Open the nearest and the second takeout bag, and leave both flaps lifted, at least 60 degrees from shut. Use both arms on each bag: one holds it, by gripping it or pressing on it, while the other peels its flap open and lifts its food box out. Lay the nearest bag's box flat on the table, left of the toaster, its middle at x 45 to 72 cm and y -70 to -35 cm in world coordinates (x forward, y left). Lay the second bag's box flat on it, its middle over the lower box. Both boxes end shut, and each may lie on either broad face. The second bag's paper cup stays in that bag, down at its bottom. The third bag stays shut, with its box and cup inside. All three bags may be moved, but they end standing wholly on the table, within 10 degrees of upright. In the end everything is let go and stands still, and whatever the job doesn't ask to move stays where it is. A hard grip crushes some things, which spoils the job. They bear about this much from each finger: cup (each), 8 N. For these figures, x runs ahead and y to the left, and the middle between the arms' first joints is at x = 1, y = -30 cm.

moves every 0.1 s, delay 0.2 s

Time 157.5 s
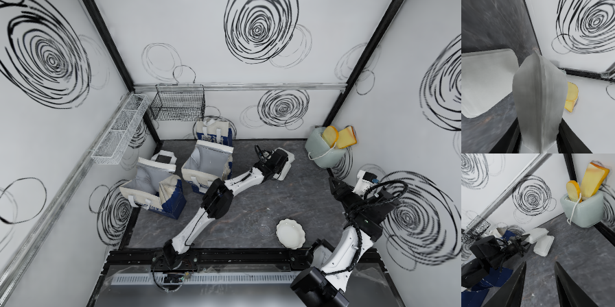C550 R601655339486526596583556497042 L567687392555546570529411536040

L505515504500498500500
L507523507
L507529507499497501500
L504526506499496501500
L502520505500496500500
L499513503500496500500
L499509503501497499500
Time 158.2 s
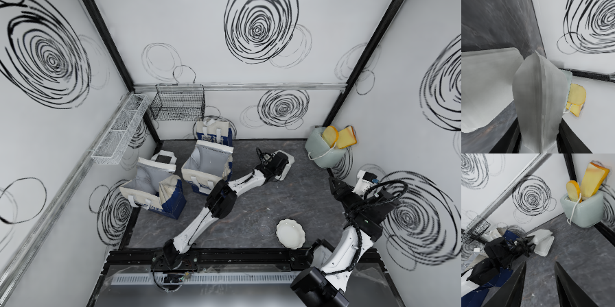C550 R601655339486526596583556497042 L570696394554547570530412536040

L498507502501497499514
L498507502500497500506
L496511501499497501500
L496513500498497502500
L496513499498497502500
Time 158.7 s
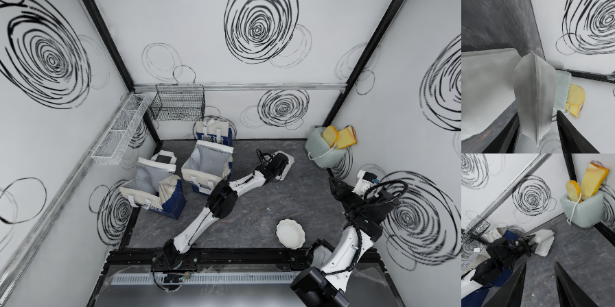C550 R601655339486526596583556497042 L571696395555544571528410535048

L496513499498497502500
L496512499498498501500
L497514499498498501509
L498513498498499501509
L499509499499500500514
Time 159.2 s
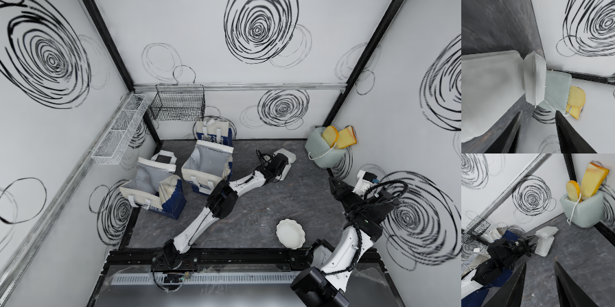C550 R601655339487526596583556497042 L570698395553545572527411535048

L499506498500500500509
L499506497500500500512
L499504497500500499508
L499501496501500499511
L498498495501500498507
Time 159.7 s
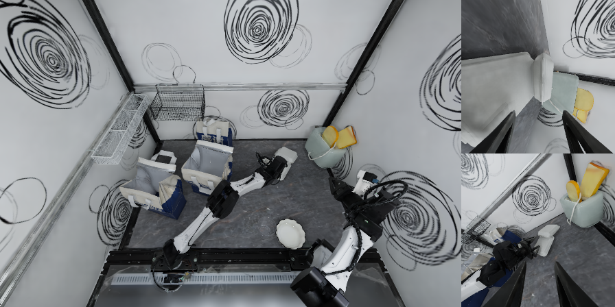C550 R601655339487526596583556497042 L569703395551547571529412538068

L496491491502501498505
L493488486
L490488481
L490489479
L490488478
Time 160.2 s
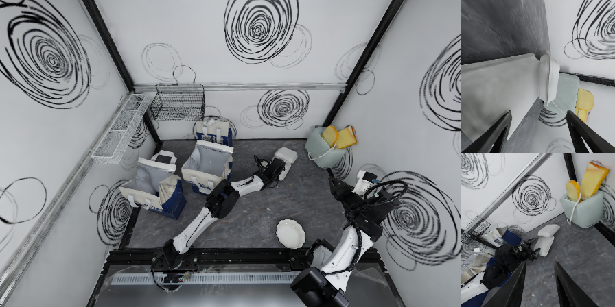C550 R601655339487526596583556497042 L567706393552545573527411536078

L490488478
L490488478499501501505
L491484479500501499505
L495461481502500496500
L499440482504500494500
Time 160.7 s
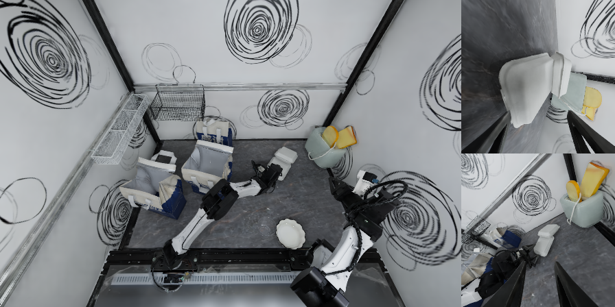C550 R601655339487526596583556497042 L561712385550550570532414539081

L505425485505500493500
L507424485505500494500
L509432486503500496500
L511438488
L508449492
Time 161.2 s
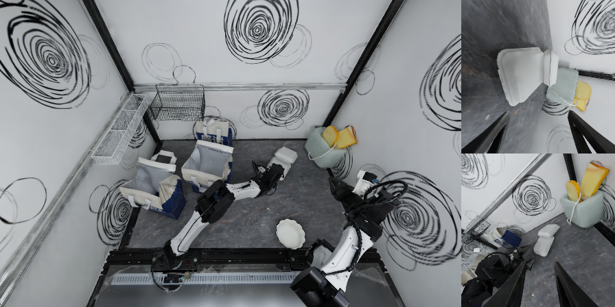C550 R601655339487526596583556497042 L561700379551548571530412537083

L503460495
L497471496
L497473497
L498471498
L499469498502500497500
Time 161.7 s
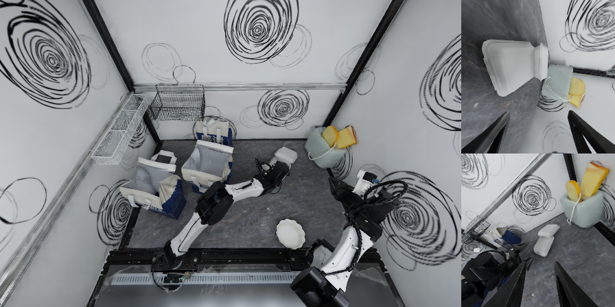C550 R601655339487526596583556497042 L564694377551548571530412538083

L500470499502500497500
L501474499502500497500
L501484499
hold
L500508498
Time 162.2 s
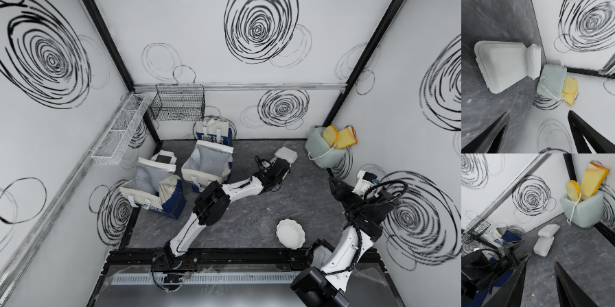C550 R601655339487526596583556497042 L563685377552545572528411536083

L501510499
L501508499
L501508500
L500507500
L500507500
L500507500
L500507500
L500507500
L500507500
L500507500
L500506500
L500506500
L500506500
L500506500
L500504500
